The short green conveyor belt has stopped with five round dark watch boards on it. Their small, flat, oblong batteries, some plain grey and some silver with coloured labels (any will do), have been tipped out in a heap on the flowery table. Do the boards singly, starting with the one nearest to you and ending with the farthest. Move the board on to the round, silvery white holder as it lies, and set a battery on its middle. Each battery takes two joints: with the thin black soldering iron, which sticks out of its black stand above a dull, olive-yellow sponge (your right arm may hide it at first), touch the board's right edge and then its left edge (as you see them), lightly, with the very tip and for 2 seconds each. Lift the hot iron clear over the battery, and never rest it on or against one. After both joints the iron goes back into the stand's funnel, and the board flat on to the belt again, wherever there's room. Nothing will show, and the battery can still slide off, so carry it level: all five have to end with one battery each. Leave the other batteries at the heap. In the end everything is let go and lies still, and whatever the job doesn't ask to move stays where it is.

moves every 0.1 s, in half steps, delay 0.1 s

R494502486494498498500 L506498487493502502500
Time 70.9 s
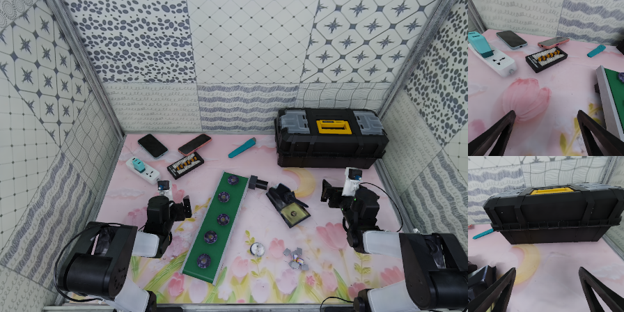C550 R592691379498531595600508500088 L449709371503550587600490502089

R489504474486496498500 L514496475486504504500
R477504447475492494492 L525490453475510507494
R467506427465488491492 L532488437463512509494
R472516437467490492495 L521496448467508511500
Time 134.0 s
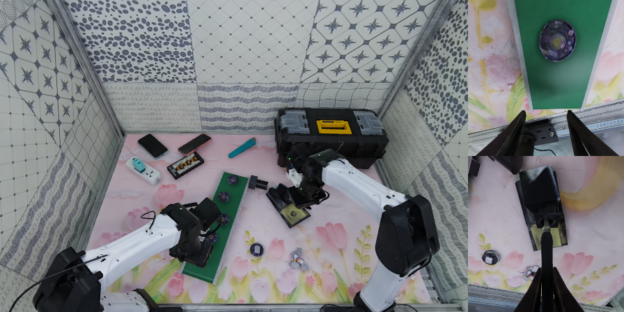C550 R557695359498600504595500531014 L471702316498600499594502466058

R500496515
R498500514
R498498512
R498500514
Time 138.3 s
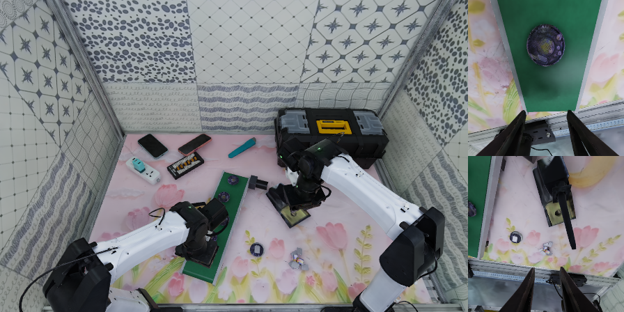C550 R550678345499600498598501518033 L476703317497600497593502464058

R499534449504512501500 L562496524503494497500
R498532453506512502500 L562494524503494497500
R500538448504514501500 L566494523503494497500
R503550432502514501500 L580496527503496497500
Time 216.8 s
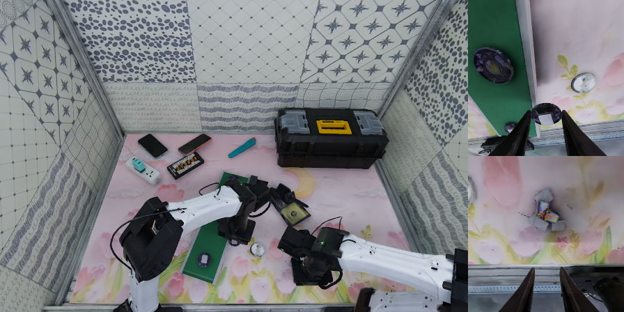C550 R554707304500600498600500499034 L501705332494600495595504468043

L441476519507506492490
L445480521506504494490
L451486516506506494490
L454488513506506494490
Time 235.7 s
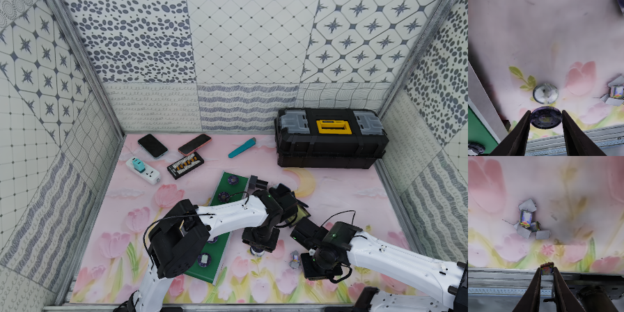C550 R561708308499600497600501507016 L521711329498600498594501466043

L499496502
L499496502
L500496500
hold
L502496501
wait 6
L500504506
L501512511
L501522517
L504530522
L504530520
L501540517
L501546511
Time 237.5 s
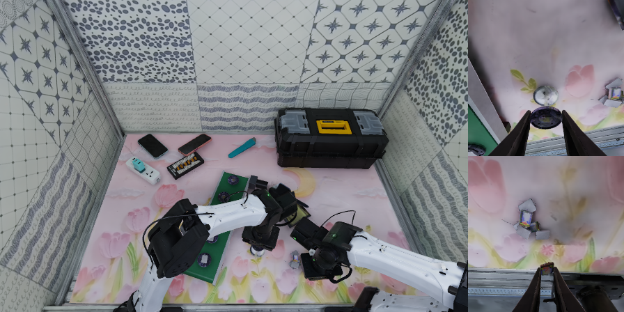C550 R562708308500600497600501507016 L521711330499600499594501466043

L498552508
L494554505496500505490
L494556500496500507490
L494554498496500507490
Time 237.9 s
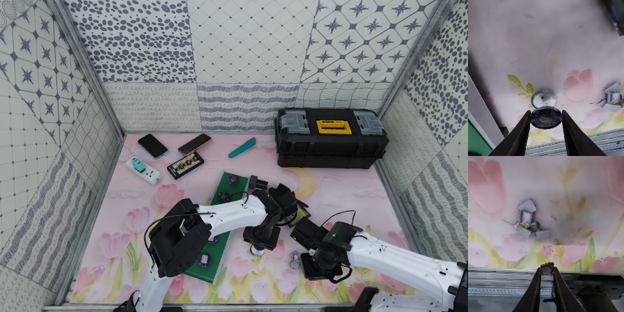C550 R562708308500600497600501507016 L522712331501600500594499466043

L495554496496500507490
L493548496496500507490
L493544496496500505490
L490542497496500507490
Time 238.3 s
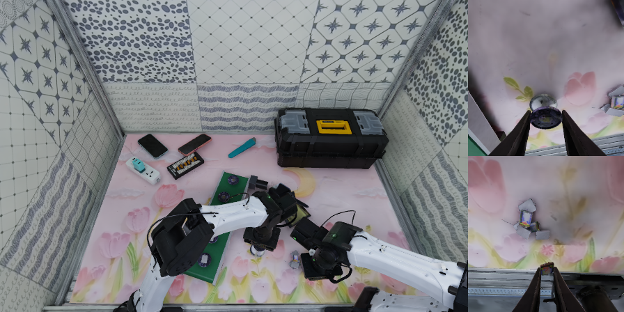C550 R562708308500600497600501507016 L523714331501600500594500466043

L490540497496500507490
L490536497496500507490
L492536498496500507490
L491532495496500505490
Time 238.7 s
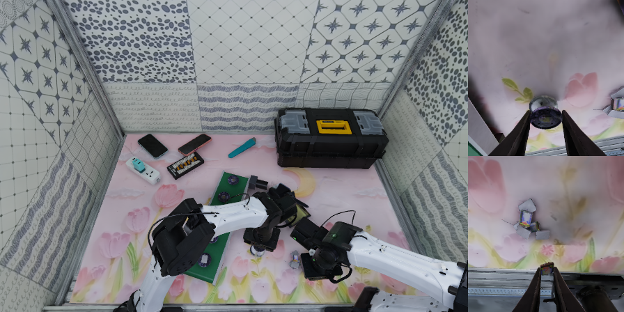C550 R562708308500600497600501507016 L523716331500600500594500466043

L495522496
L498508499
hold
hold
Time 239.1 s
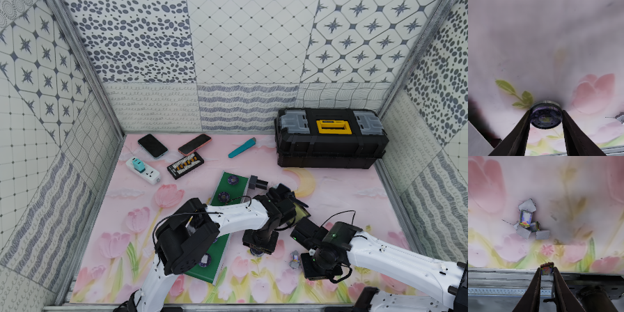C550 R562708308500600497600501507016 L521720330497600498594502466043

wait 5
L501500503500500500522
L500500500500500500522
L503500499500500500516
L511500497
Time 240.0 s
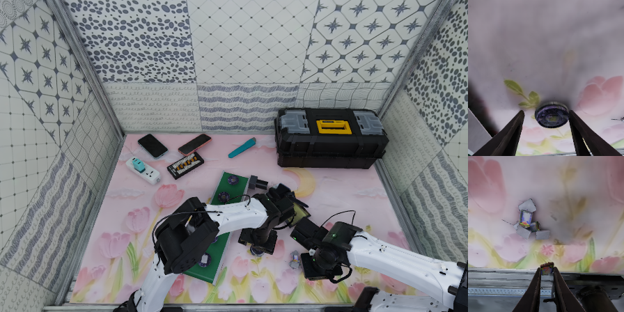C550 R562708308500600497600501507016 L520719331495600498594504467063

L512500495
L512500495
L511486497
L511472497
L509456499
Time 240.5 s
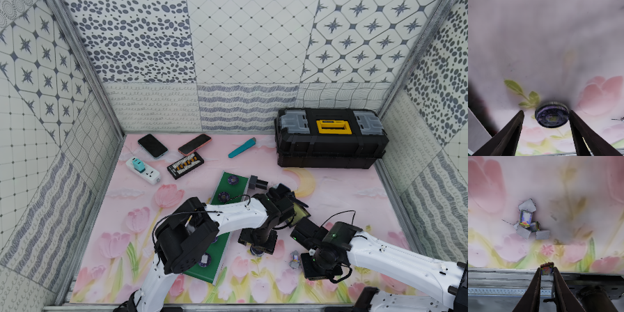C550 R562708308500600497600501507016 L521719331496600499594503467064

L497442497
R482498509 L465432499
R465498518 L439422502496500505500
R442496532 L414420506
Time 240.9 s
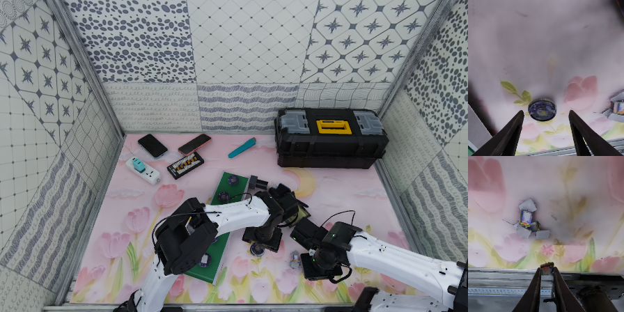C550 R561708308500600497600500507016 L523715332499600500594501466064

R420492546 L397426514
R412490554505504506500 L384442509496500505500
R435492540505504506500 L412462500496502507500
R435492538505506506500 L413472498496504507496
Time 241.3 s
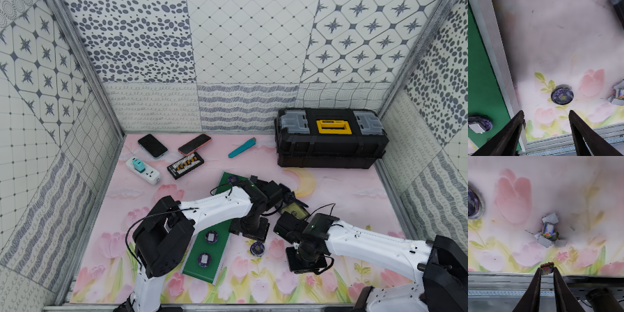C550 R551708313501600496600499508016 L512707336501600500595499468064

R431494539503504505500 L410476501496506505500
R415494549 L394476502496506505500
R435496538 L418472508
R436496536 L422474507
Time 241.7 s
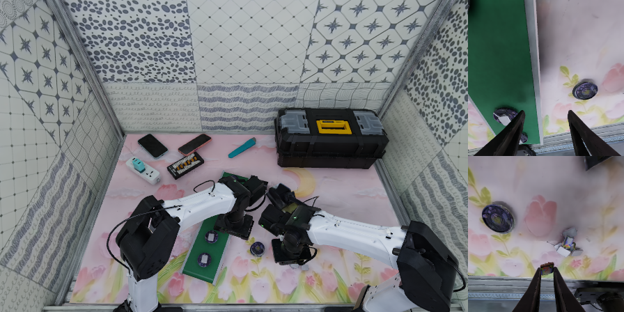C550 R541707319500600497600500508016 L500706338499600498595501468061

R432494535 L419480504499506502500
R422496540 L410482501499506504500
R440498531 L424480503
R455500522 L443478501
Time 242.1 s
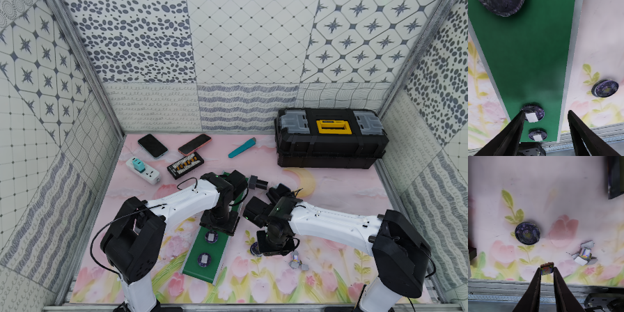C550 R530706325498600498600502508016 L489705340499600498595500468061

R465500516 L455482496
R463500518 L456484494
R465500516 L458484493
R475502513 L463482492
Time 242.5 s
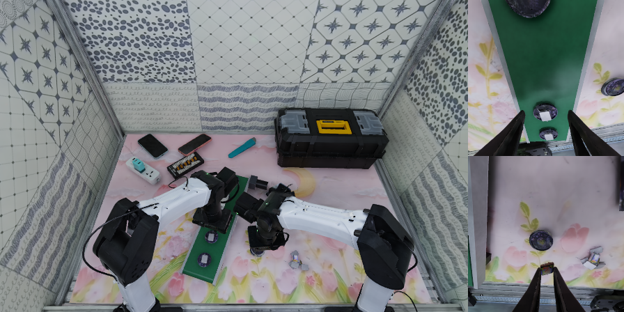C550 R524706328498600498600502508016 L484705342499600498594500466061

R485510508 L471482491
R491516503 L476482488
R493522502 L479482487
R493520502 L479482487
